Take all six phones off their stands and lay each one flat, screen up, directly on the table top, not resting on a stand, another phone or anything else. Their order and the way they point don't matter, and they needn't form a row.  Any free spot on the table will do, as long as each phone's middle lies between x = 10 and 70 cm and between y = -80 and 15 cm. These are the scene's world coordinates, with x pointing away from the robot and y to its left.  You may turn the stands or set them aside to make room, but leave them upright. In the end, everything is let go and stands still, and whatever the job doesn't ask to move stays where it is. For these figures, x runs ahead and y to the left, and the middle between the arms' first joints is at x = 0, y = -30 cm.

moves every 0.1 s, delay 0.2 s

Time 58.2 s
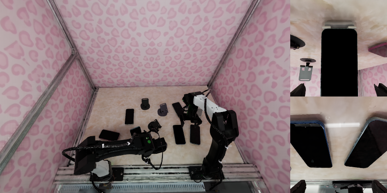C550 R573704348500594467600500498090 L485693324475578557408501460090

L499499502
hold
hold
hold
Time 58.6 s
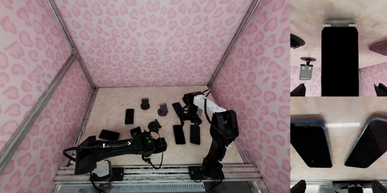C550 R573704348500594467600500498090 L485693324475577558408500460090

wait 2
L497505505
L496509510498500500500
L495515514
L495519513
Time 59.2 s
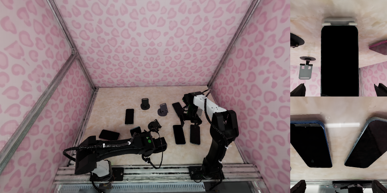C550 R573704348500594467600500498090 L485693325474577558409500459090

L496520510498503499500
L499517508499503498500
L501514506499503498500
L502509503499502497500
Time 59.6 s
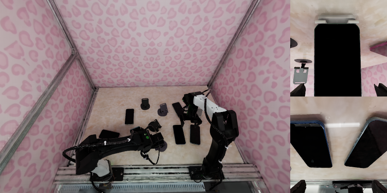C550 R573704348500594467600500498090 L482697330472577557409498458090

L502508503499502497500
L500509503
L499511503
L499512502
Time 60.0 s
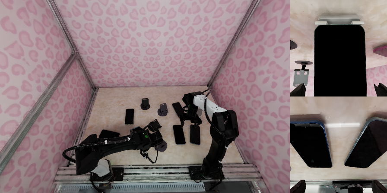C550 R573704348500594467600500498090 L482699332473577557409498459090

L500510501
L501508500
L501506499
L500505498
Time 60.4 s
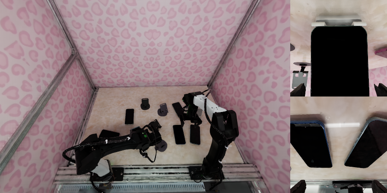C550 R573704348500594467600500498090 L481701334473577557409498459090

L500505497
L499505497
L500505497
L500504497
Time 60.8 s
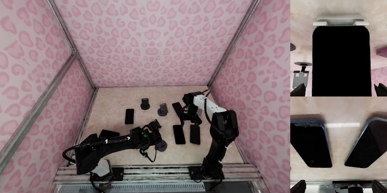C550 R573704348500594467600500498090 L481702334474577558408499460090

L501501498
L501500498
hold
hold
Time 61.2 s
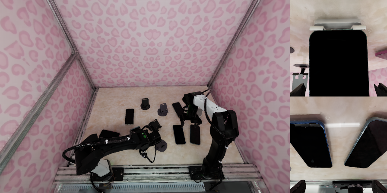C550 R573704348500594467600500498090 L481703333474578557408499460090

hold
hold
L500501500500500501470
L500500500500500501470
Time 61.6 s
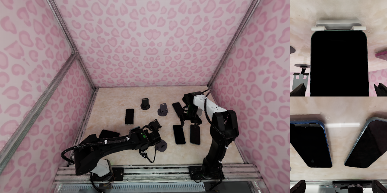C550 R573704348500594467600500498090 L481703333475579557408499460090

L500500500500500501483
L500500500500500500489
L500500500500500500489
L500500500500500500489
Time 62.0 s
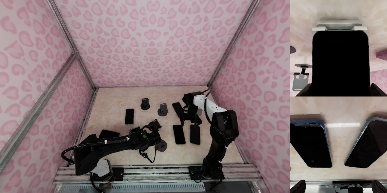C550 R573704348500594467600500498090 L481703333475579557408500460072

L500492502501500500490
L500483505502500500490
L499470507
L499458510503499499490
L496451506501495495490
L491450499498491493490
L482452494491484487490
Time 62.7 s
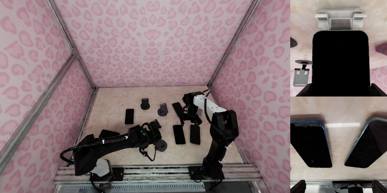C550 R573704348500594467600500498090 L481696335475579557409500460072

L476455490487479482490
L473463499485477477490
L474470506485478474490
L473482520486479473490
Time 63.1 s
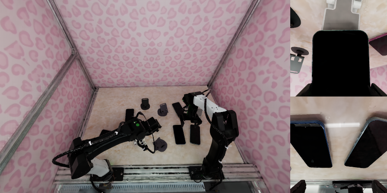C550 R573704348500594467600500498090 L479684335478584549415508448072

L475489531488481471490
L472498542491482471490
L472502551494482470490
L472512559495482471490
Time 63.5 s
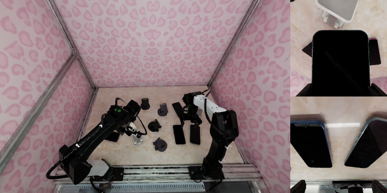C550 R573704348500594467600500498090 L465678340487594531438516423072

L472519564495482471490
L472526565496482472490
L472529564497481472490
L473532562498480473490
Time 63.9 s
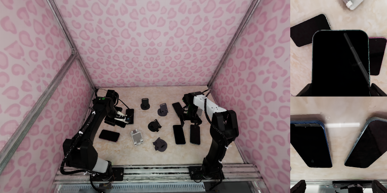C550 R573704348500594467600500498090 L446686356505599516472517405072

L474535560498479472490
L475540554497477472490
L477542548496476472490
L484536536497478476490
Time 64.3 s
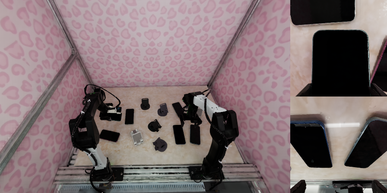C550 R573704348500594467600500498090 L431701372523597510500510401072

L491528528498482479490
L500519518501489486490
L503516515503495491490
L506512509502498494490
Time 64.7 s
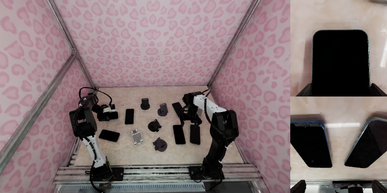C550 R573704348500594467600500498090 L422717379538592509524500403072

L508514503500499494490
L509511500499499494490
L509506500499499494490
L507504501500499495490
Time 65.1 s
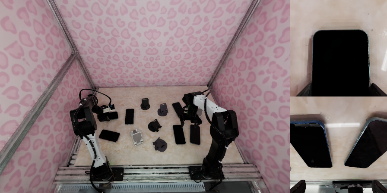C550 R573704348500594467600500498090 L421721381538592511526501404072

L507504501500499495490
L507504501500499495490
L507503501499499496490
L506503501499499496490
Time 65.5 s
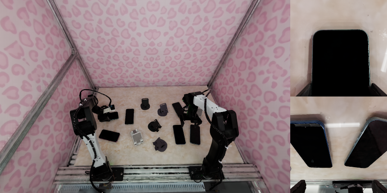C550 R573704348500594467600500498090 L422722381540591512527501404072

L504502500
L502501500
hold
hold
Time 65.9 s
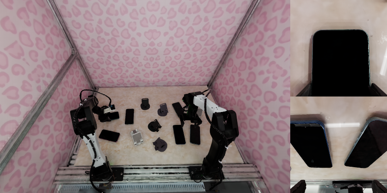C550 R573704348500594467600500498090 L423722381543590512528499404072

L500500500500500500520
L500500500500500500520
L500500500500500500515
hold
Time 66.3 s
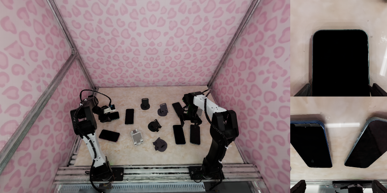C550 R573704348500594467600500498090 L423722381543589512528499404083

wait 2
L501494497499500500500
L502487494497500499500
L502476492496500499500
L502465492496500499500
L501452496
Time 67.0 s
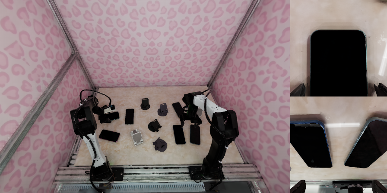C550 R573704348500594467600500498090 L424722380544589510528497404090

L501443497500500500500
L499446501503500501500
L499453503505500502500
L500467501505500502500
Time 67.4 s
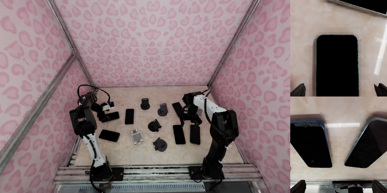C550 R573704348500594467600500498090 L423713381545589508528494404090

L500477499503500501500
L500482498
L500483499503500501500
L500482500504500501500
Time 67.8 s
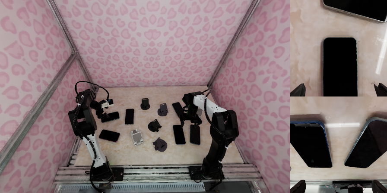C550 R573704348500594467600500498090 L423707382544589509528496404090

L500483501504500501500
L499484501503500501500
L499488501
L500494500
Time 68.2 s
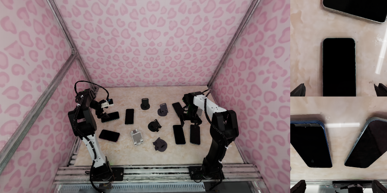C550 R573704348500594467600500498090 L423705381544589510528497404090

hold
hold
hold
hold
